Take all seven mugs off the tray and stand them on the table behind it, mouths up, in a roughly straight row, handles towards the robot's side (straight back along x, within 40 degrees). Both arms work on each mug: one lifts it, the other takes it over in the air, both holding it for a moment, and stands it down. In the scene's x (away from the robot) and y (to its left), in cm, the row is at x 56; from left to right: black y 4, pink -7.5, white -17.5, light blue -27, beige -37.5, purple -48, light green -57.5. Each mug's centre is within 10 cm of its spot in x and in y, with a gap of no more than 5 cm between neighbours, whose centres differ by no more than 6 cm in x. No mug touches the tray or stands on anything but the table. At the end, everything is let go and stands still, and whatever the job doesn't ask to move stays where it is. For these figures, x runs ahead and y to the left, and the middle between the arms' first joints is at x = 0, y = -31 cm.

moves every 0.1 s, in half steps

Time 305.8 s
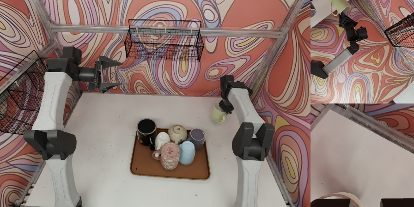C547 R598676397550581531550502413006 L469593377596522517499441581074

R493510512506498496495
R491518509
R490522503
R488516503
R488512503
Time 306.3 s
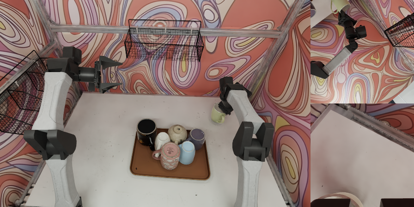C547 R598679398550580532550503413006 L469593377596522517499441581074

R488510503
R490508501
R490506499
R490504499
R490502499
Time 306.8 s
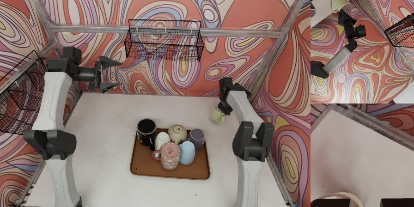C547 R598680398551580533550504413006 L469593377596522517499441581074

R490502497
R490502497
R494502498
hold
hold
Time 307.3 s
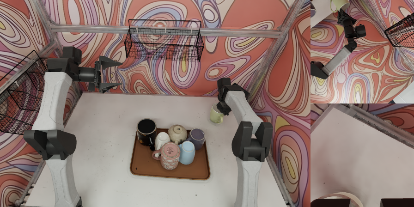C547 R597680398551580533551503414006 L469593377596522517499441581074

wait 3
R502502500500500500525
R502502500500500500525
R502502500500500500522
R499512492
R499522490490500503500
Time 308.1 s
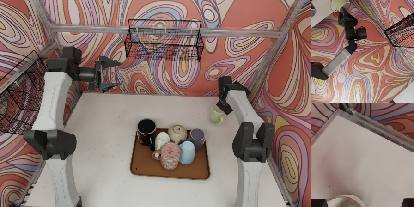C547 R597676400551578537551507414031 L469593377596522517499441581074

R499526488490500503500
R499524488490500503500
R495510486490500503500
R493494486490500503500
R489468487492500503500
R489448489494500502500
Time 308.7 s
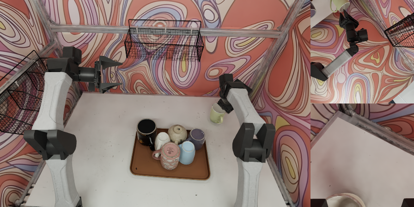C547 R597671399551577537551507414031 L469593377596522517499441581074

R487450483492500503500
R482464471486500503500
R477482459482500503500
R471490454480498503500
R447498459480490501500
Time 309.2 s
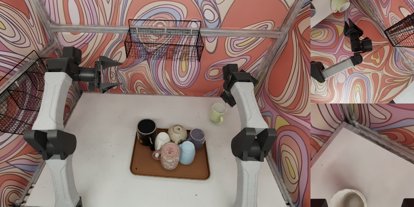C547 R595657396551577538552508415031 L469593377596522517499441581074

R428494471484484501500
R409498482490476501500
R399504488492472501500
R401510490492468501500
R432494498500476502500
